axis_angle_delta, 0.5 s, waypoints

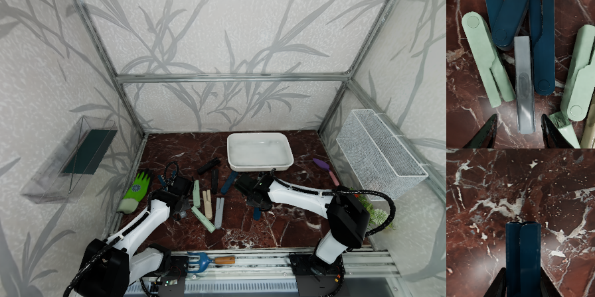R 239 -98 75, 30 -14 -94, -25 -97 6, 30. L 225 267 72, 37 17 -92, 39 -92 -1, 47. Camera -121 61 882, 64 0 -77, -1 -100 -1

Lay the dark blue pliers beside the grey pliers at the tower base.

right position: 1.3 -4.2 -0.9; rotation: 0.29 -0.05 0.95 12.0; gripper: 2.6
left rotation: 0.35 0.94 0.01 0.1; gripper: 4.7
